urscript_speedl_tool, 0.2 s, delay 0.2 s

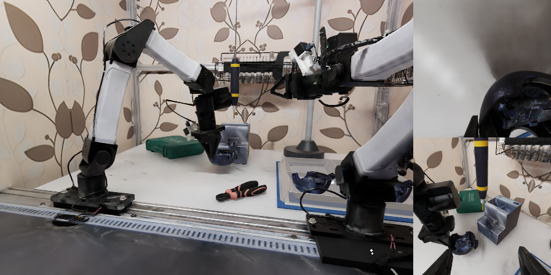R 224 -1 750, -54 14 83, 84 2 54, 67. L 17 209 821, 14 99 9, 70 -16 69, 5. Camera 287, 0 18 98, 100 0 0

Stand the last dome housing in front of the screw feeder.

speedl(in_tool([0.000, 0.000, 0.000, 0.00, 0.00, 0.00]), a=5) # right
rq_move(81) # right
speedl(in_tool([0.000, -0.004, 0.026, 0.02, -0.01, 0.00]), a=5) # left
rq_move(255) # left
